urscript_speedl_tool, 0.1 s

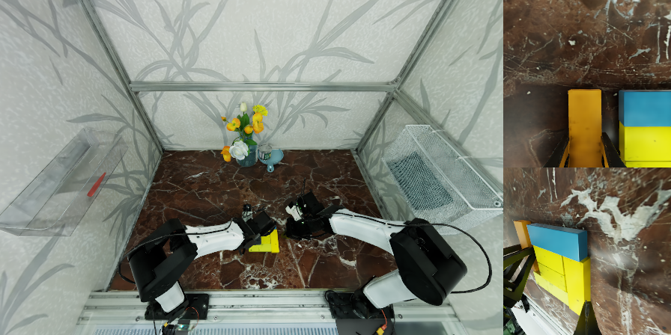R 130 757 276, -57 82 0, 82 57 -1, 0. L -17 780 290, -1 91 41, 100 0 2, 29. Camera 796, 0 77 64, 100 0 0

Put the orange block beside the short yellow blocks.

speedl(in_tool([0.000, 0.000, 0.000, 0.00, 0.00, 0.00]), a=5) # right
rq_move(254) # right
speedl(in_tool([0.035, 0.002, -0.074, -0.02, 0.02, -0.01]), a=5) # left
rq_move(155) # left
